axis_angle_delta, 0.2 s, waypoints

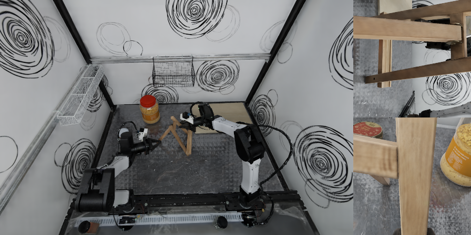R 414 14 150, 12 90 -42, 99 -7 15, 18. L 287 147 160, 38 -90 -20, -1 -22 97, 0. Camera -139 53 895, 64 -1 -77, -3 -100 -1

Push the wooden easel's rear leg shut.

right position: -0.7 -1.3 1.1; rotation: -0.49 0.27 -0.83 5.2; gripper: 0.0
